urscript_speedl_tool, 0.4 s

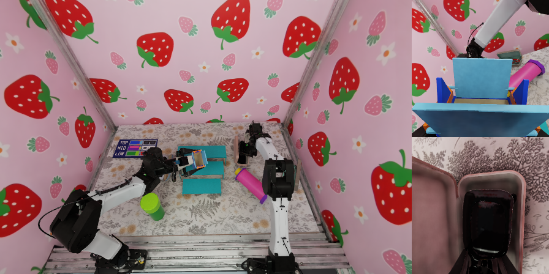R 193 873 620, -26 90 34, 95 30 -9, 32. L -45 647 424, 95 8 30, 22 50 -84, 72. Camera 900, -2 76 65, 100 2 0

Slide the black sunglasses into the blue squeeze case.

speedl(in_tool([0.008, -0.009, -0.101, -0.01, -0.06, 0.02]), a=5) # right
rq_move(224) # right
speedl(in_tool([0.000, 0.000, 0.000, 0.00, 0.00, 0.00]), a=5) # left
rq_move(171) # left
